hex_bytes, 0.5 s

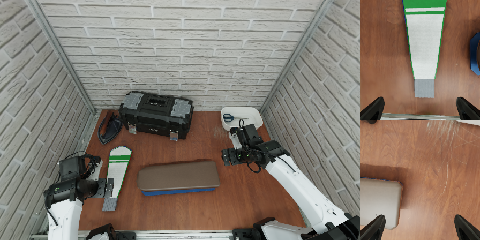R 255 675 344, -8 91 41, 98 0 20, 93. L -314 708 216, -4 94 35, 100 3 3, 90. Camera 864, 2 78 63, 100 -2 0

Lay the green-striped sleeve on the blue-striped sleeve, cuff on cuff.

8008008008008008000069137FC73F8078A47F7000
